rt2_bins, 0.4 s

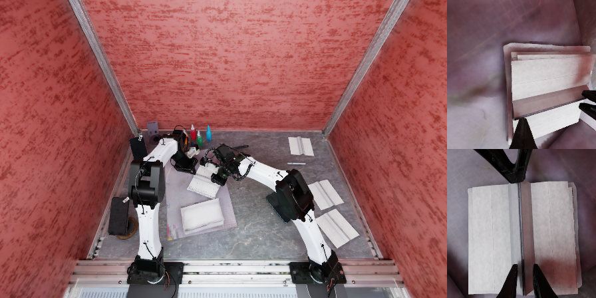R 383 95 48, 17 46 -87, 92 -39 -2, 14. L 417 196 52, -2 -39 -92, -34 -87 37, 0. Camera -118 62 891, 63 -1 -77, 0 -100 1

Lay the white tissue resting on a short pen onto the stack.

0 128 128 127 127 127 128 218 125 123 121 129 128 128 255
